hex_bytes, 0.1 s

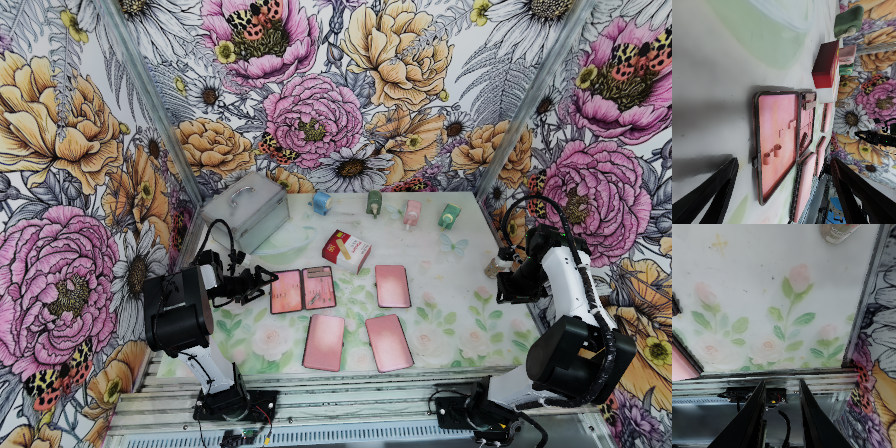R 470 731 359, 0 100 -1, 100 0 -2, 33. L -196 837 452, 76 55 34, 56 -82 8, 92. Camera 885, 2 76 64, 100 -2 0

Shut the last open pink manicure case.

800800800800800800A888008008008037F780C02D
